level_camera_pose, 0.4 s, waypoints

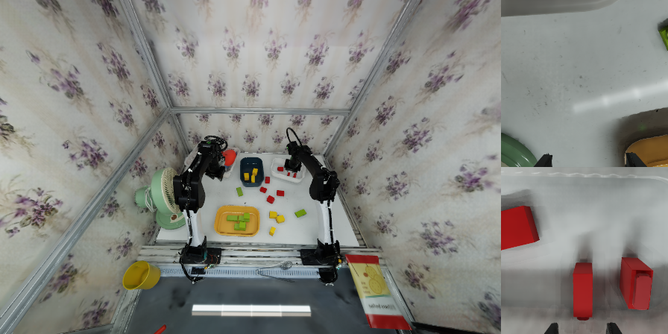R 289 771 651, 6 97 23, 95 1 -31, 26. L -187 699 523, 1 100 -1, 96 -1 -28, 43. Camera 854, 1 75 66, 100 -2 0
R572693413506597523595501469026 L453675381501600499596499472043

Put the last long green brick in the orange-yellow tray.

R576684394507598519599496487052 L453675381501600500596499472043
